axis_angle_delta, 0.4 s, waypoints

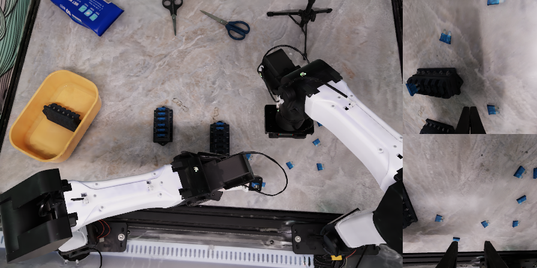R 241 -173 105, -3 -4 -100, -4 -100 4, 29. L 160 -13 57, 35 -15 -92, -92 14 -37, 0. Camera -2 -5 845, 31 3 -95, 1 -100 -3

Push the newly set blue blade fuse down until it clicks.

right position: 0.2 -0.1 0.3; rotation: -0.48 -0.79 0.37 0.4; gripper: 2.8
left position: 1.9 -0.8 -1.1; rotation: -0.39 -0.68 0.62 5.6; gripper: 0.0
